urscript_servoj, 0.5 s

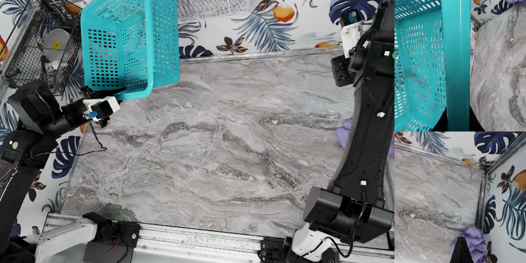R joints -16 103 119 -67 -8 -28, 440 -412 303, 63 -4 -78, 18 -97 19, 0. L joints -15 68 80 -32 27 65, 330 137 389, 68 -66 -32, -59 -22 -78, 11. Camera 12 -210 843, 41 26 -88, 11 -97 -24
servoj([-0.2872, 1.8005, 2.0719, -1.1672, -0.1437, -0.4937]) # right
rq_move(255) # right
servoj([-0.2693, 1.1940, 1.3918, -0.5628, 0.4796, 1.1423]) # left
rq_move(224) # left

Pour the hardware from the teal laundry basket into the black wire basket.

servoj([-0.4805, 1.2133, 1.2974, -0.6086, 0.3004, 1.1531]) # left
rq_move(255) # left
